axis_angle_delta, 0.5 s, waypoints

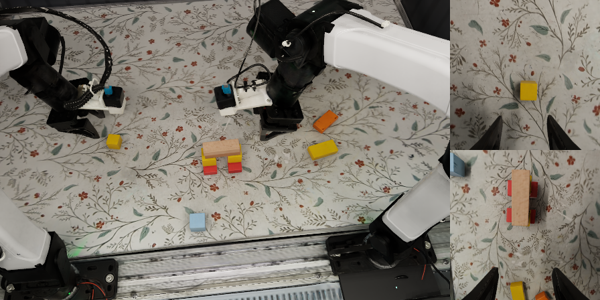R 240 -98 130, -3 28 -96, 100 6 -2, 56. L 304 244 77, -7 -33 -94, -98 18 1, 49. Camera -114 11 708, 46 -5 -88, -10 -100 0

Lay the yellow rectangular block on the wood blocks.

right position: -0.6 -15.1 -4.8; rotation: -0.53 -0.05 0.85 10.3; gripper: 5.7
left position: 0.0 0.0 0.0; rotation: -1.00 0.02 0.06 0.1; gripper: 4.9
